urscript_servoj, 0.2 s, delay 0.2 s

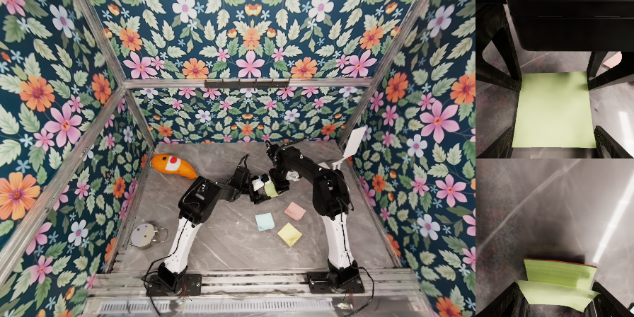R joints 22 130 108 -67 0 102, 410 -135 35, 1 2 -100, -98 -19 -1, 74. L joints -33 133 75 21 40 25, 397 -84 13, 16 -87 -46, -98 -18 0, 81. Camera -122 62 893, 64 0 -77, -1 -100 -1
servoj([0.3899, 2.2775, 1.8841, -1.1642, -0.0030, 1.7813]) # right
rq_move(54) # right
servoj([-0.5754, 2.3182, 1.3156, 0.3665, 0.6978, 0.4356]) # left
rq_move(35) # left

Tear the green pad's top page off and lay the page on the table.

servoj([0.3519, 2.2564, 1.8951, -1.2037, 0.0031, 1.7392]) # right
rq_move(62) # right
servoj([-0.5790, 2.3181, 1.3254, 0.3522, 0.6965, 0.4276]) # left
rq_move(38) # left
